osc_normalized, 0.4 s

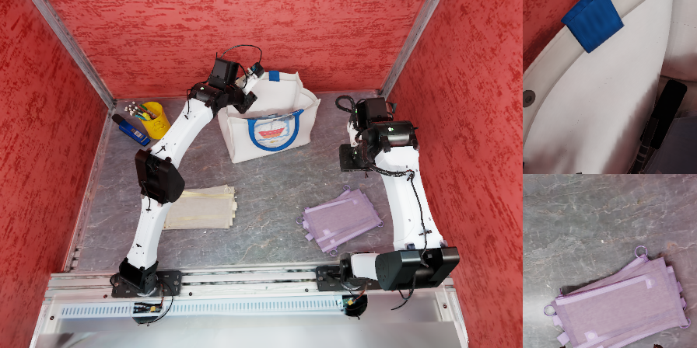R 268 -295 251, 29 0 -96, 0 -100 0, 47. L 563 -19 215, 60 -47 -65, -74 -64 -21, 31. Camera -115 -40 934, 47 -1 -88, -3 -100 -1

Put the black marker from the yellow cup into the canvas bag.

[0.000, 0.000, 0.000, 0.000, 0.000, 0.000, 0.00, -0.194, 0.144, 0.285, -0.068, -0.052, 0.019, 0.33]
